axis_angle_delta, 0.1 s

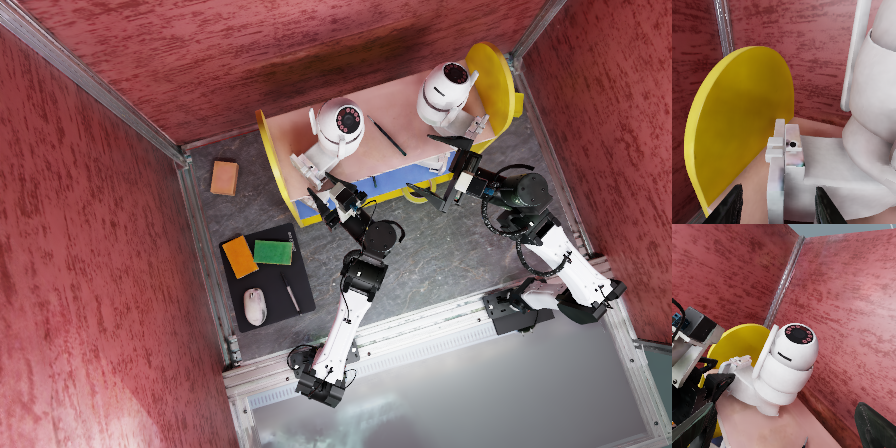R 364 -13 555, 55 81 19, 71 -58 40, 90. L 403 181 454, 89 45 -1, 45 -89 -1, 43. Camera 186 209 1328, 14 -4 -99, -29 -96 0

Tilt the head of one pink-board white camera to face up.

right position: 0.0 0.0 0.0; rotation: 0.53 -0.78 0.33 0.1; gripper: 9.1
left position: 0.0 0.1 -0.1; rotation: 0.61 0.79 0.06 0.7; gripper: 0.0
